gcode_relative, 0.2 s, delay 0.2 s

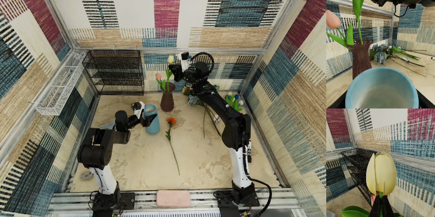R 586 11 374, 65 76 5, 76 -64 -10, 5. L 423 126 189, 57 -82 0, -82 -57 2, 77. Camera -115 65 884, 62 -1 -78, -2 -100 0

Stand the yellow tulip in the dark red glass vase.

T1 G91 G1 X0.3 Y0.3 Z-25.6 A-0.1 B0.3 C-0.1 S0.0
T2 G91 G1 X0.0 Y0.0 Z0.0 A0.0 B0.0 C0.0 S35.0
